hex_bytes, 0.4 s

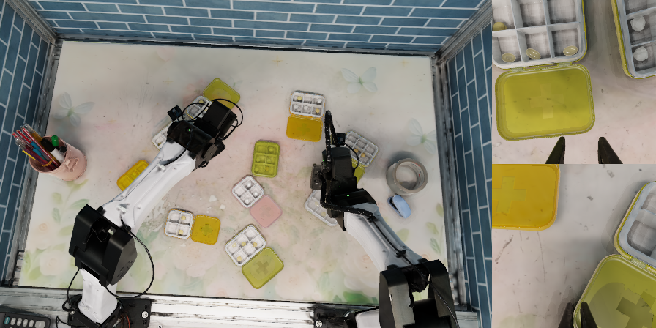R 219 931 211, 5 84 54, 100 0 -8, 6. L -116 883 245, -12 96 23, 81 -4 58, 26. Camera 948, 0 97 23, 100 0 0

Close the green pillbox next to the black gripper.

7AD7F37B28365D999DFF0867830811676822ABEB64
